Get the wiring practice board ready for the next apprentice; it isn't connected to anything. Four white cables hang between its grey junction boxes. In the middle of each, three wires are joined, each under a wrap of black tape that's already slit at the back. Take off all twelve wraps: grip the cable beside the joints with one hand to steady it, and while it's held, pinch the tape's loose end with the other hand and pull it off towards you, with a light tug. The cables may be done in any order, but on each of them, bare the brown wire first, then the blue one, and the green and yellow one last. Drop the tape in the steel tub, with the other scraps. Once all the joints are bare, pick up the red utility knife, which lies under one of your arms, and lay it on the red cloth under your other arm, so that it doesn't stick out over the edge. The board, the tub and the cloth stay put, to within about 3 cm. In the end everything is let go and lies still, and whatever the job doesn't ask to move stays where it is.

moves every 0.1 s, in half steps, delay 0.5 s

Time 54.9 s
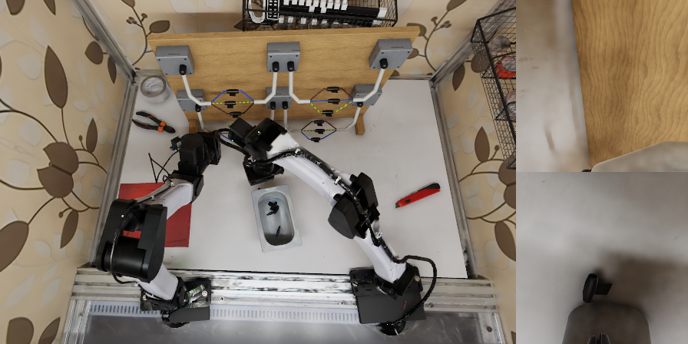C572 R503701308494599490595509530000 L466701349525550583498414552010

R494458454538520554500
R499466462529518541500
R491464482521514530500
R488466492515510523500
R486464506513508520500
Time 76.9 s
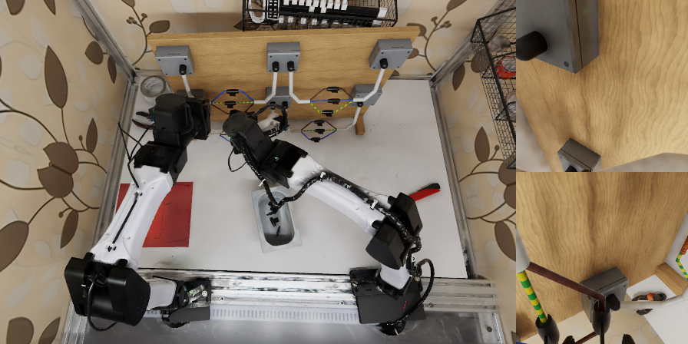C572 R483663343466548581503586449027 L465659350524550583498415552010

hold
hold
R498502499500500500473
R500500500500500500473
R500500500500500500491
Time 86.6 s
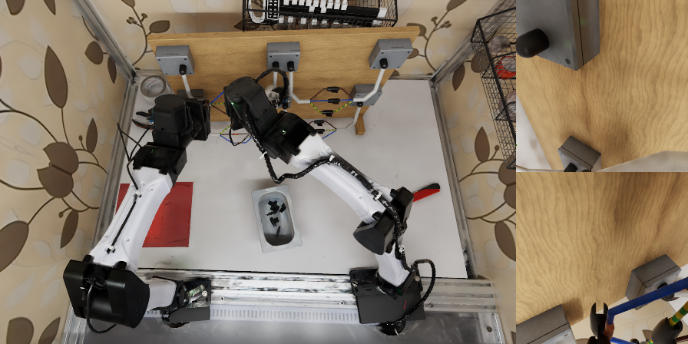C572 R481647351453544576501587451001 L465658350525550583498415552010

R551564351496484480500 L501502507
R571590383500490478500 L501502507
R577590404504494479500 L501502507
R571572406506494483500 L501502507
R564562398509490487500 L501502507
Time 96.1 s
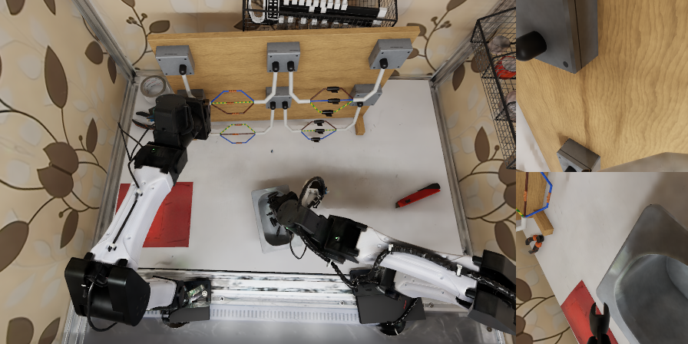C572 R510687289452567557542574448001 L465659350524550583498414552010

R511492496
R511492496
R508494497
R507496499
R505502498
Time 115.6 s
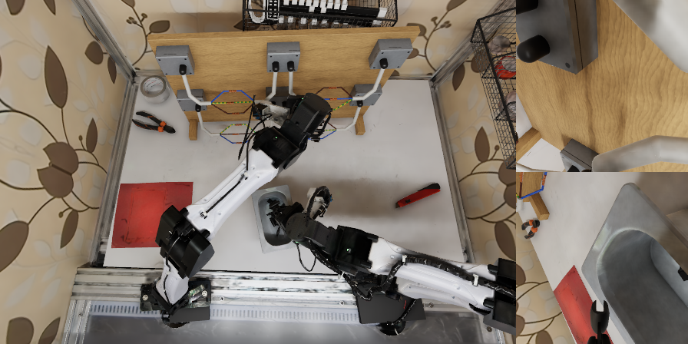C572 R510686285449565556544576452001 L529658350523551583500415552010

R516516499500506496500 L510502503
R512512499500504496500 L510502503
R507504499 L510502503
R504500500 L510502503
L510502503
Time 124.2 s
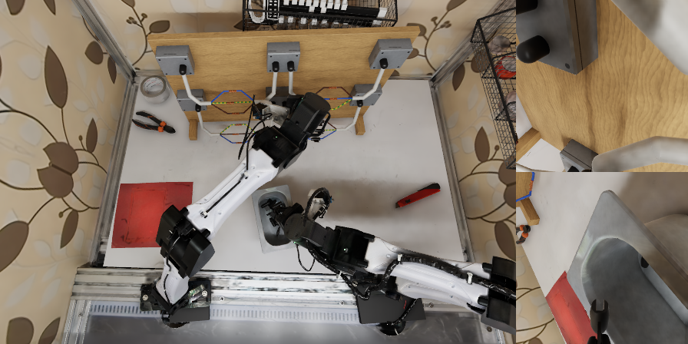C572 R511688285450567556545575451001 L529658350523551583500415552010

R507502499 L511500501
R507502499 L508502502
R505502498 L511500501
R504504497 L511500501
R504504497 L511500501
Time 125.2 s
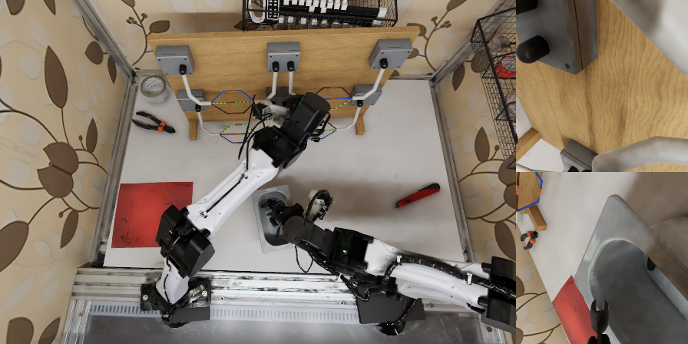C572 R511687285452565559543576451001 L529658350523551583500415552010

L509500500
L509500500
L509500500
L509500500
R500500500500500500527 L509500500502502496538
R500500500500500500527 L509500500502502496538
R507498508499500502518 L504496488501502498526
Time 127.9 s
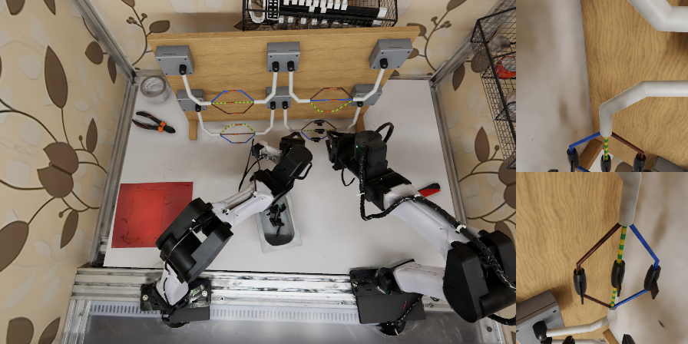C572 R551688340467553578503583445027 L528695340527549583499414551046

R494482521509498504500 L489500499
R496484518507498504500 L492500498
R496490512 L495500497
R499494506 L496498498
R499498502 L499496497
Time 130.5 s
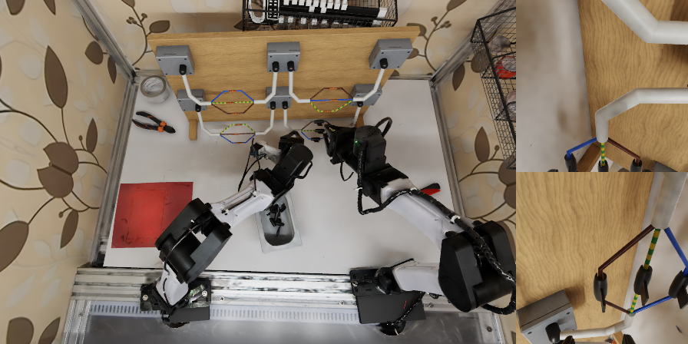C572 R549685343464548580501586449027 L526694340524550583500414552046

L519532543
R497502505 L518550549
R492504512 L513570546493502505500
R487508522 L508570533492504507500
R481502533 L507562526494504508500
R480496539506502501500 L505552513494504508500
R480494541508502502500 L503548508494504508500
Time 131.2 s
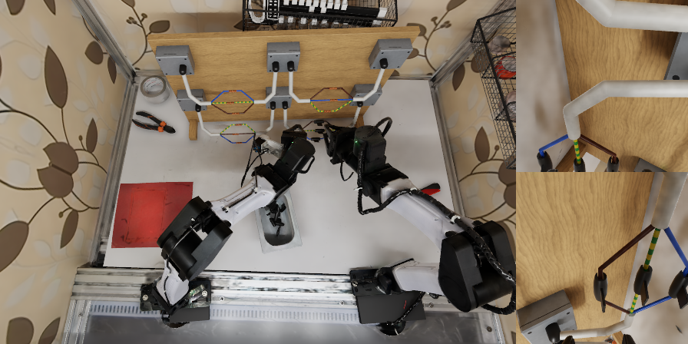C572 R549686343464549580501586449027 L529691346526546585496413549046

R482492536508502502500 L500548504494504508500
R485488530507502504500 L498550504494504508500
R489482521509502504500 L498550504494502508460
R490478515509500504500 L498550504494502508460
R491480513507502504500 L498542504495502506476
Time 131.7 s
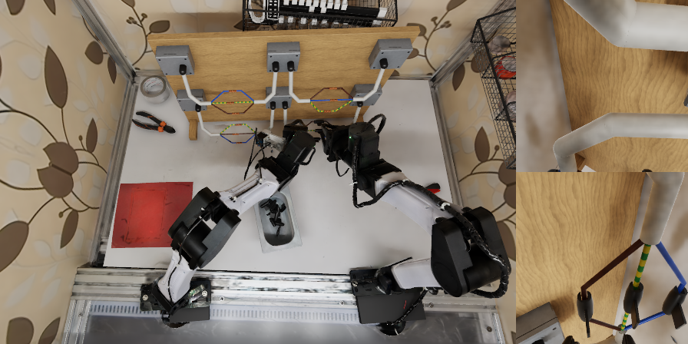C572 R548691347465552578503584445027 L530694350525547585496413549046

R492482512507502504500 L499524502
R492482512507502504500 L501518498
R494480513507502504500 L500518496
R494482513507502504500 L500518496
R495482511505502503500 L499516493
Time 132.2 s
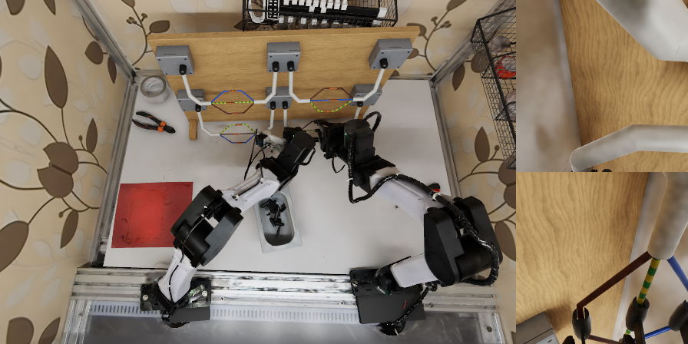C572 R547692349465552578503584446027 L530698351525548584497414550000

R496486507 L499516493
R498492504 L499516493
L498516495
L498514495
L498514495
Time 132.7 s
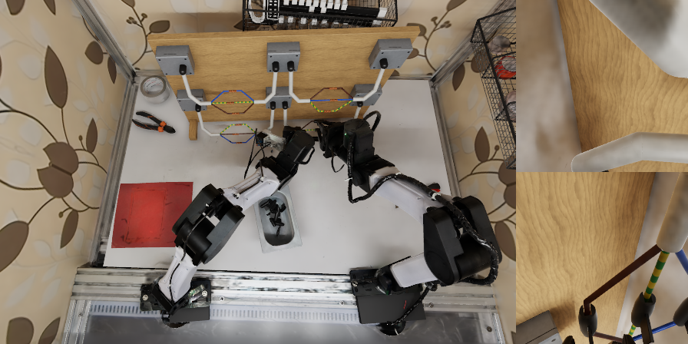C572 R546691350465550579502585447027 L530698351525548584498413550000

L496514494
L496514496
L496514496
L496514496
L496514496
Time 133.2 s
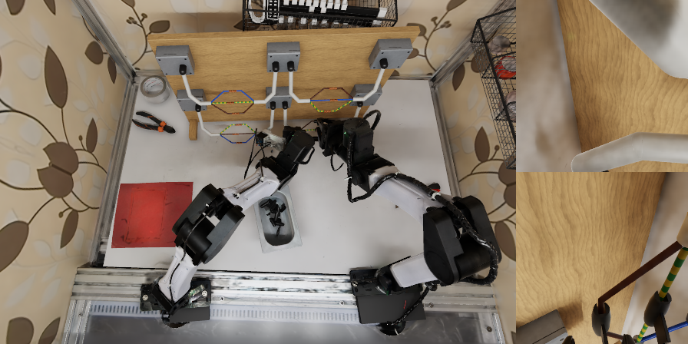C572 R546690351465549580501586448027 L530698351525548584497413550000

L496514496
L496514496
L497512496
L497510496
L494502486
L487494476
L483490467
L478486458496498504500
L485488463496500504514
L496476476499500502512
L515422505515500487533
L523398520521498479524
L526394524525498477513
L526394524525498477500
L528392525525498477500
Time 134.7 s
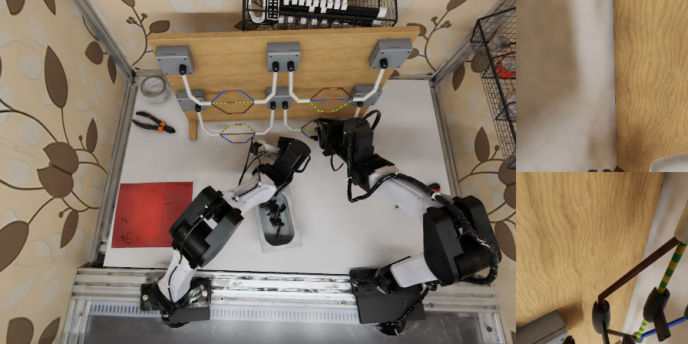C572 R546690351465549580501586448027 L525709343520560578507420560013

L526394524525498477500
L524400523524498478500
L518418522521498481500
L510452516512498488500
L503488508504498496500
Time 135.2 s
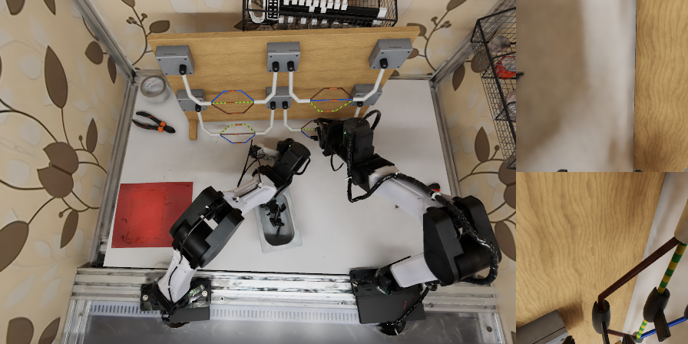C572 R546690351465549580501586448027 L524710342519560577507421560036

L497510501
L496514500
L496514498
L496514498
L496514498
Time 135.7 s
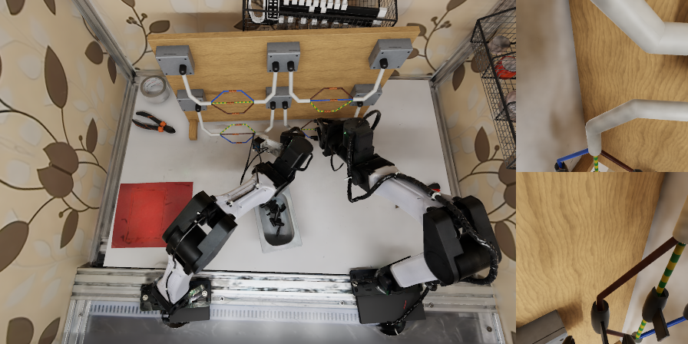C572 R546690351465549580501585448027 L528695346525549584498414551036

L496514498
L496514498
L498514499
L498512499
L498512499
L498512499
L498512499
L498512499
L498512499
L499510497
L499508497
L498504499
L498504499
L499504497
L505508509
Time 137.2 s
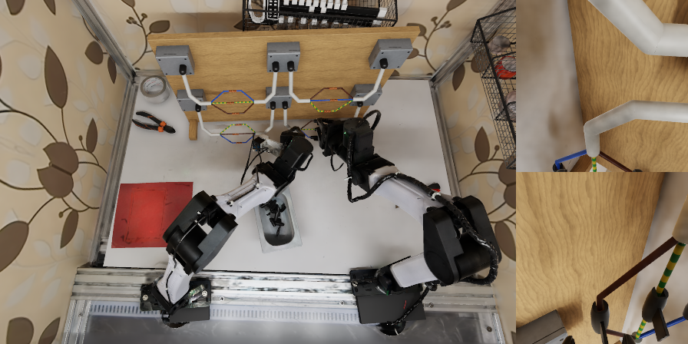C572 R546690351465549580501585448027 L528696346525549583498414551036

L506512519
L510516529
L516508535
L513498538
L511496537
L507492526
L507488517
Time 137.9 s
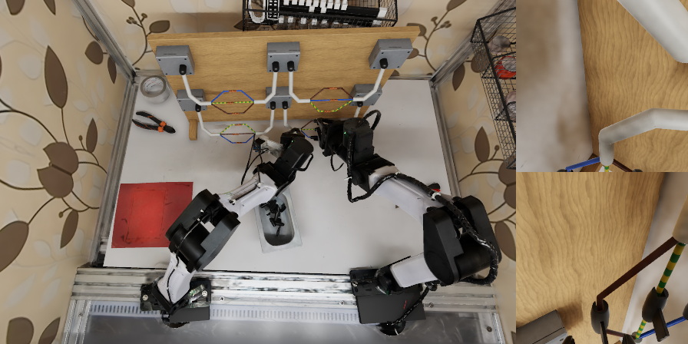C572 R546690351465549580501585448027 L529700346524551582500415553036

L508482511
L508480511505504498500
L508480511505504498500
L506482510
L504488506
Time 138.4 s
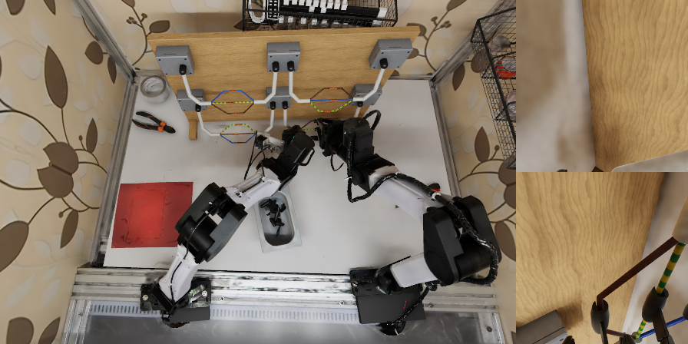C572 R546690351465549580501585448027 L530703351523552582499415553036

L502492505
L501496503
L501494503
L501496503
hold
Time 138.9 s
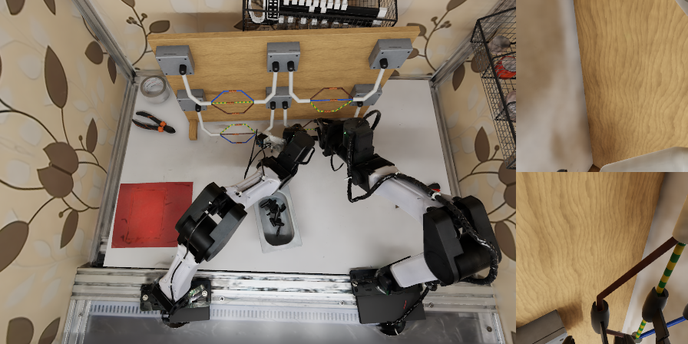C572 R546690351465549580501585448027 L530702352524550583500415552036

L500498500500500500464
L500498500500500500464
L500500500500500500486
L500498500500500500492
L500498500500500500492
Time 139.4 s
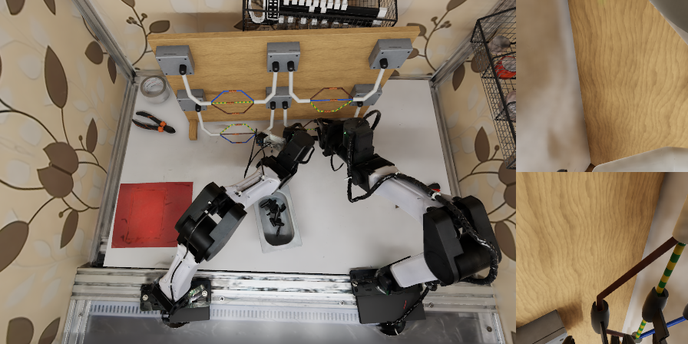C572 R546690351465549580501585448027 L531701352525550583500414551036

L500498500500500500492
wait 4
R499500502500500500473
R499502506500500500473
R499502506500500500491
R497502505
R494498499501488507500
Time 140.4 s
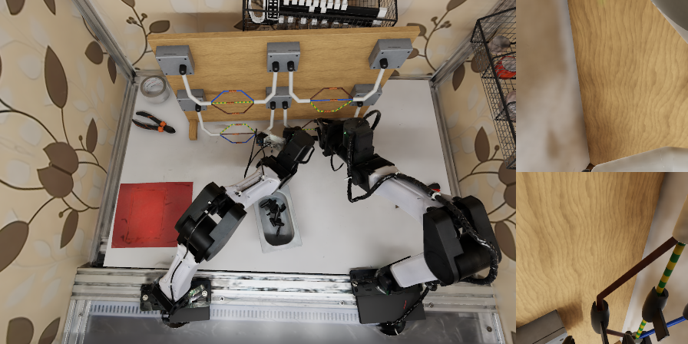C572 R546690351465549580501585448027 L531701352525550583499414552010

R491496496500476513500
R491494491502464519500
R487490485502456523500
R494480445500466518500
R500468406497476510500
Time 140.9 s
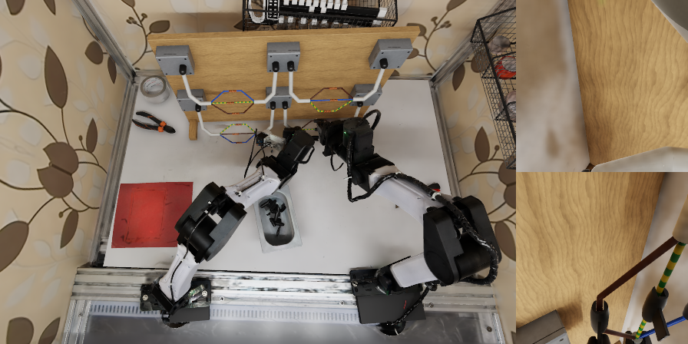C572 R546690351465550580502585448001 L531701352525550583499414552010

R501466353494482499500
R502472325492486489500
R498506320490486479500
R499542318486488471500
R490562336486494462500
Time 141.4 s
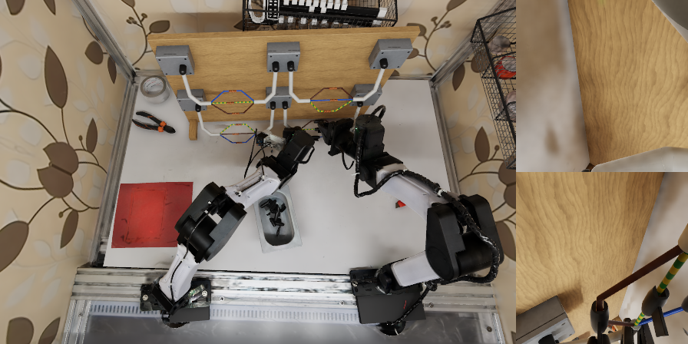C572 R547688347450546573501585447001 L531701352525550583499414552010

R478562351488500456500
R441550384494502459500
R419542411496508462500
R408540439495510469500
R400522459499510475500
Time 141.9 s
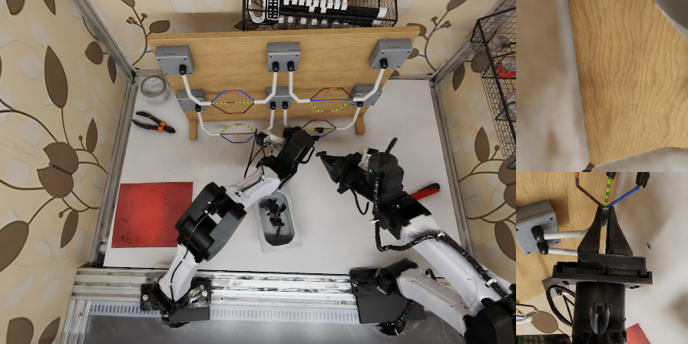C572 R542680312443549566515585450001 L531701352525550583499414552010

R427516477499510484500
R449516486497510487500
R484518496497512492500
R503518504497512492500
R513516509498512495500
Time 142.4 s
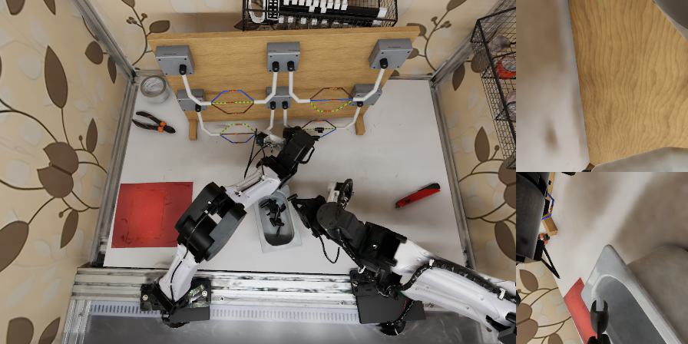C572 R518685287446562556541578453001 L531701352525550583499414552010

R513514509498510495500
R512512508500508496500
R510512507500508496500
R508512506500506496500
R507510504500504496500
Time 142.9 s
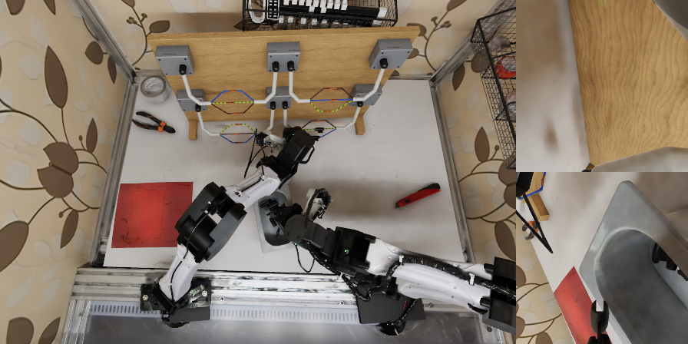C572 R510686285448564556543576452001 L531701352525550583499414552010

R505506503
R504502502
hold
hold
R501502498500500500527
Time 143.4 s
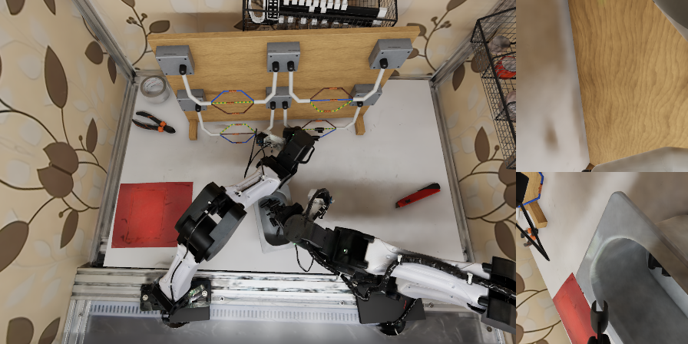C572 R511687286451565558543576451001 L531701352525550583499414552010

R501500498500500500527
R512502504499502502518
R525502508
R557502519501508507500
R587502527502510510500
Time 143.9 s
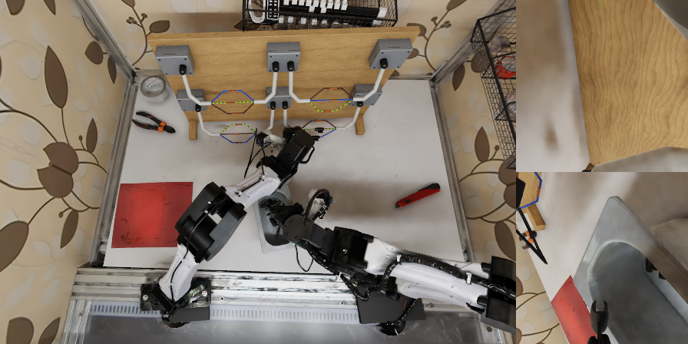C572 R511687286452565558543576451009 L531701352525550583499414552010

R608496543503512517500
R612492553505510521500
R600492578510510525500
R582492596515508528500
R550496625521508530500
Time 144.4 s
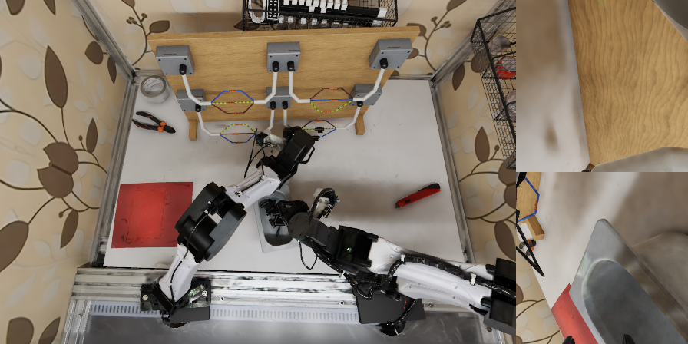C572 R520689289455565561539576448027 L531701352525550583499414552010

R526494645527508531500
R500502652527506527500
R490500651528506525500
R476484638530504521500
R470476624529502519500
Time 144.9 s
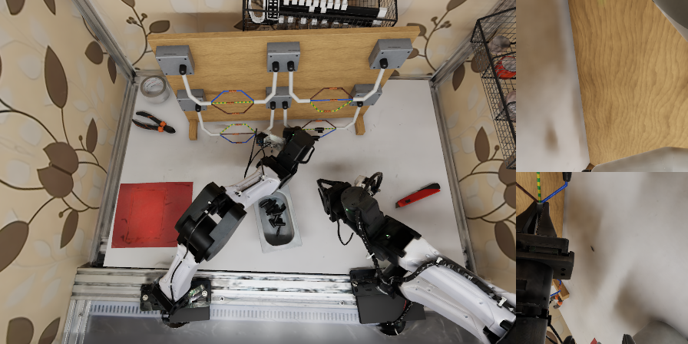C572 R547691308463558573517581444027 L531701352525550583499414552010

R471478581522498515500
R478488549513496511500
R484486523509494509500
R488486514507494508500
R488484510508494506500
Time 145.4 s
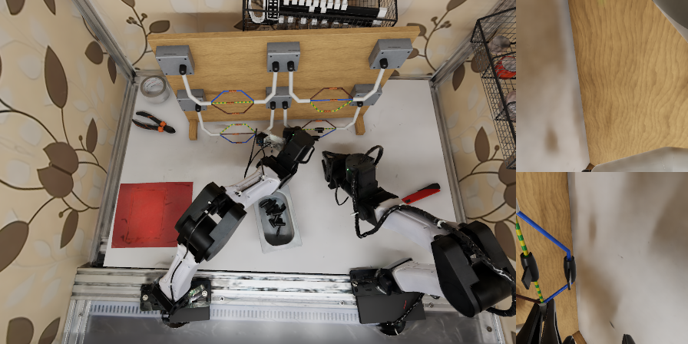C572 R550703334468554578505583444027 L531701352525550583499414552010

R489484508506496505500
R489486508506496505500
R489486508506496505500
R485488517506496505500
R483492525506496505500
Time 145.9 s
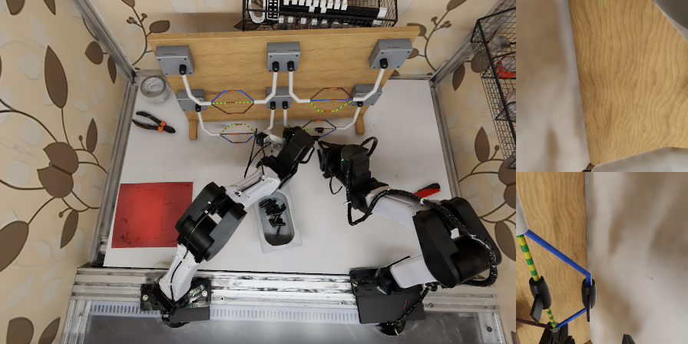C572 R548704338468552579503584446027 L531701352525550583499414552010

R480500532504496504500
R480506530504496504500
R486508524
R489508517501498503500
R492500512
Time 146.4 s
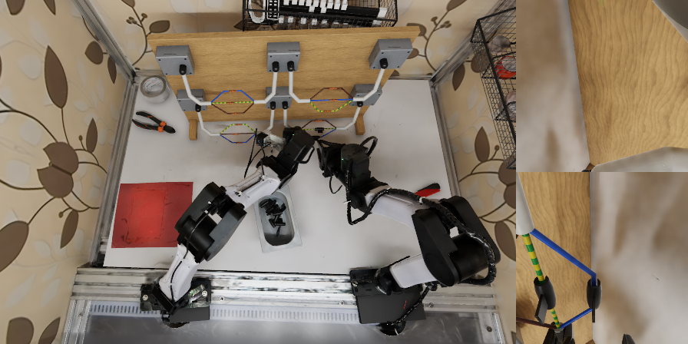C572 R547704340467550580502585447027 L531701352525550583499414552010

R494494508
R496496503
hold
hold
R497502501501498503473
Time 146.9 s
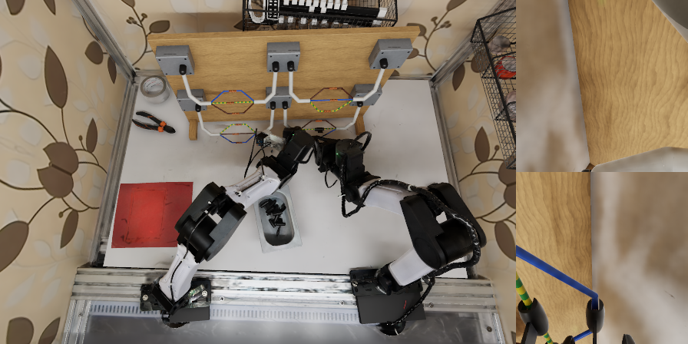C572 R545706345466550580502585448027 L531701352525550583499414552010

R499504502502498501473
R499504502502498501491
hold
R496498498502486505500
R492496494503476513500
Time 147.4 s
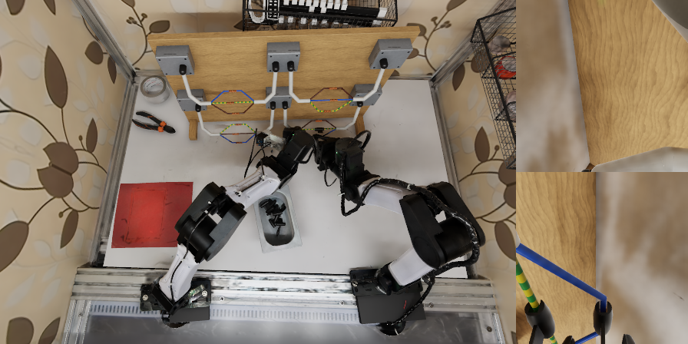C572 R544706345465549580502585448009 L531701352525550583499414552010

R494494490503466517500
R492490485504460520500
R496480449502468514500
R503468412498478508500
R507462365496486496500
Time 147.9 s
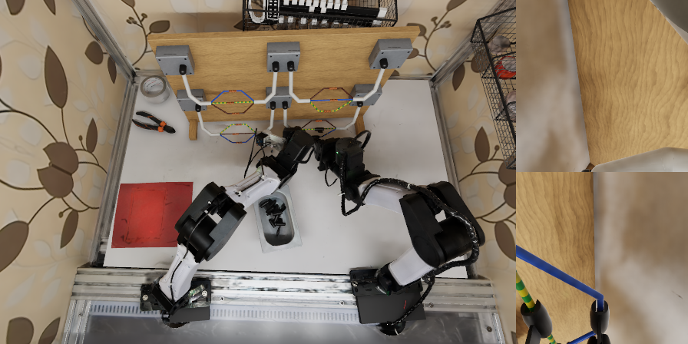C572 R544706345461549578501585447001 L531701352525550583499414552010

R506462335491488487500
R500472328490488475500
R500494324488488465500
R491510335488492456500
R483520346487496449500
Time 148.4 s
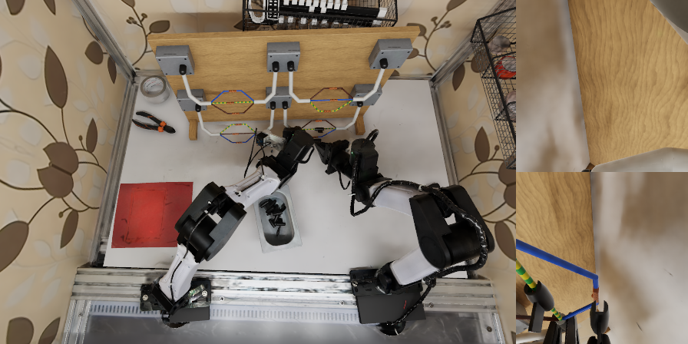C572 R547702336447546572500584446001 L531701352525550583499414552010

R445512381491498451500
R420500413495502455500
R405484448500504464500
R403482465502504470500
R434496476500506478500
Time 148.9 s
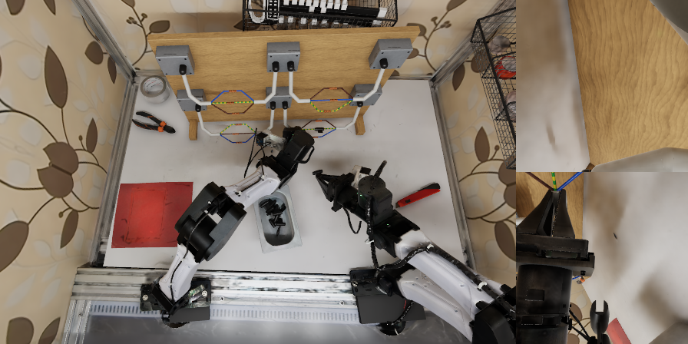C572 R538689303442550565517585451001 L531701352525550583499414552010

R455500482500504482500
R489506490500506487500
R506506496501506489500
R515504501502506492500
R515502501502506492500
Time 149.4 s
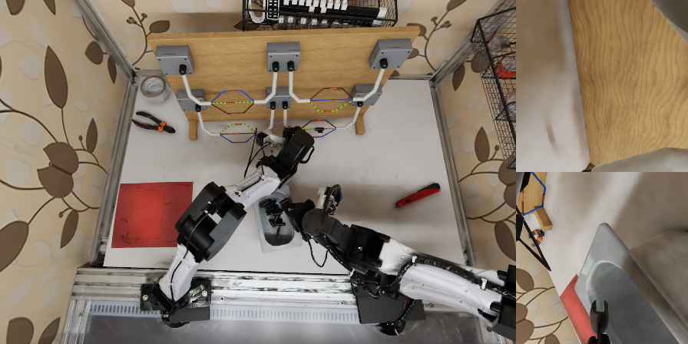C572 R513687287447563557540578452001 L531701352525550583499414552010

R513500500504504493500
R511500501503504495500
R509498500
R506496501
R503496499
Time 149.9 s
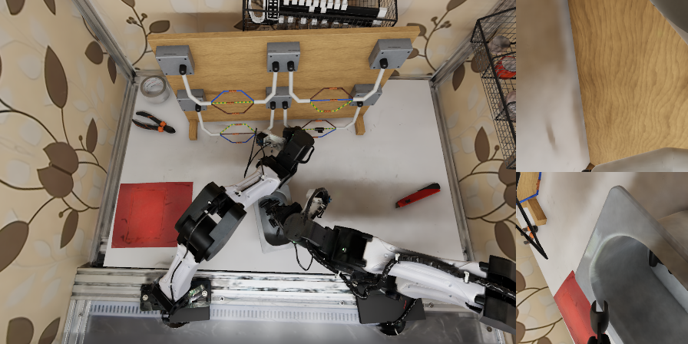C572 R510688286449565557542576450001 L531701352525550583499414552010

R500494500
R498494499
R500494500
R500494500
R500494500
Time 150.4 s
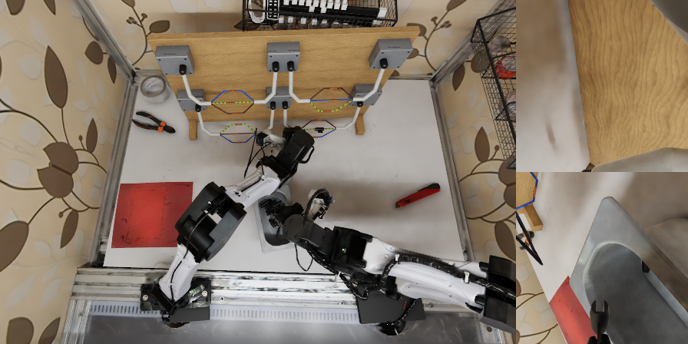C572 R512688286452566558544575450001 L531701352525550583499414552010

hold
hold
hold
hold
R500500500500500500527
R500500500500500500527
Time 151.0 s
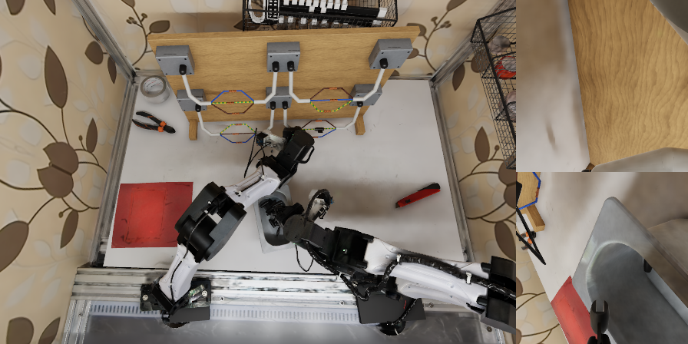C572 R512688286452565558543576451001 L531701352525550583499414552010

R509500504500502500518
R519502507
R547506519500506504500
R574516526502510505500
R602526537501512507500
R608524543502510510500
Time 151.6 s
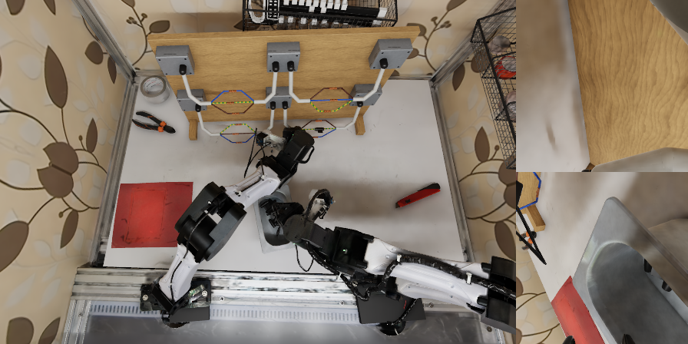C572 R512687286452565558543576451027 L531701352525550583499414552010

R604514560504508515500
R594510571507506517500
R574504595511506519500
R554498612514506521500
R532494630515506519500
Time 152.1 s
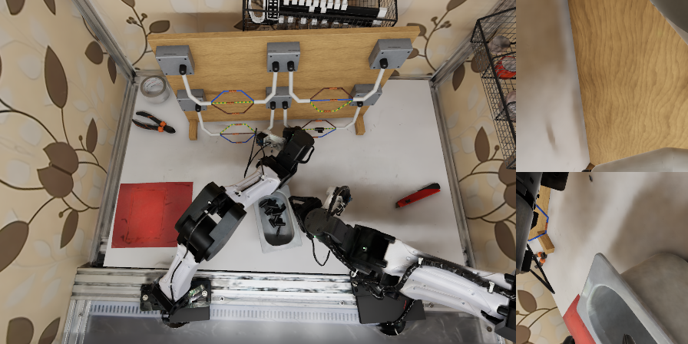C572 R528687292455562565532579447027 L531701352525550583499414552010

R519494641517506520500
R502488644518506518500
R495480645521506517500
R485488620518504513500
R483502597513502509500
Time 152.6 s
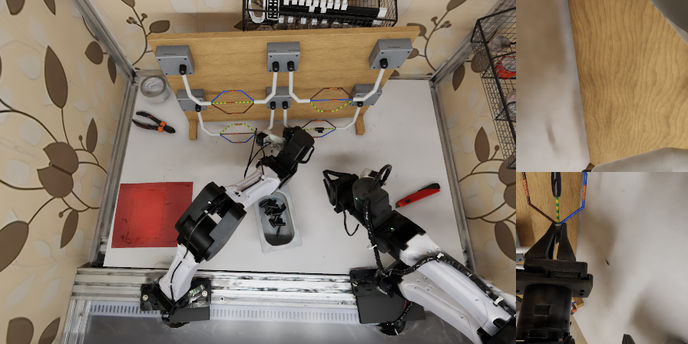C572 R549690313463556574513582445027 L531701352525550583499414552010

R486512560508498506500
R488516537504498504500
R493512519
R495508511
R496506509
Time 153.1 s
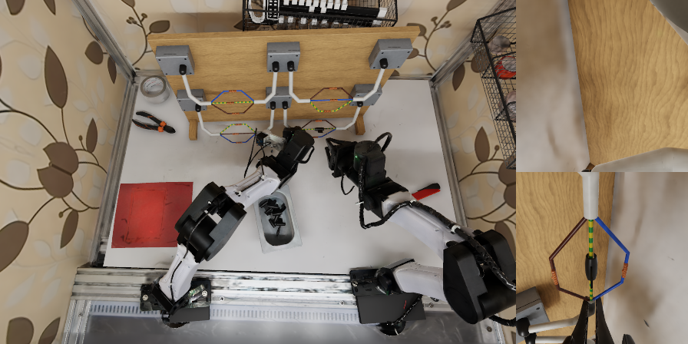C572 R551693338466551579503585447027 L531701352525550583499414552010

R496506507
R497508505
R496510504
R493512514
R489514521
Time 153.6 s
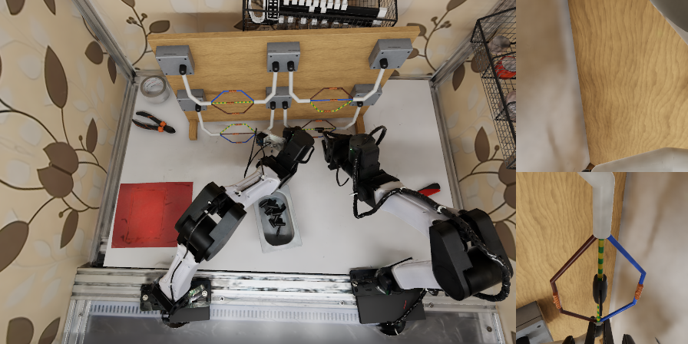C572 R550694342466549580502586448027 L531701352525550583499414552010

R488514530
R486508533
R487510527
R490512520
R493508510
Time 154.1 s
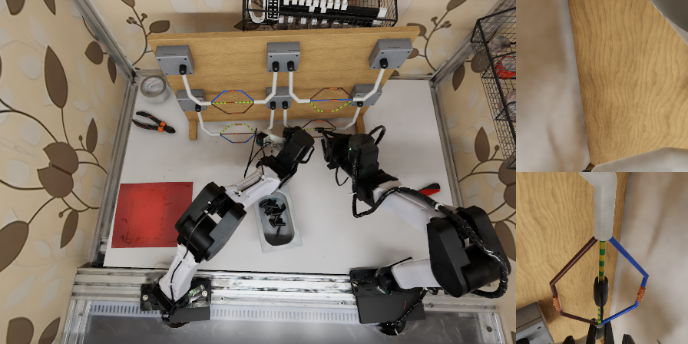C572 R549696343466550580502585448027 L531701352525550583499414552010

R495502506
R496498504
R496498504
R496500503
R496502503
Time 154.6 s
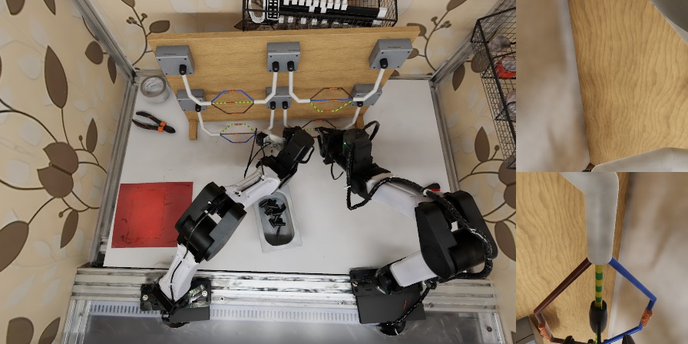C572 R547699348466550580502585448027 L531701352525550583499414552010

hold
hold
hold
hold
hold
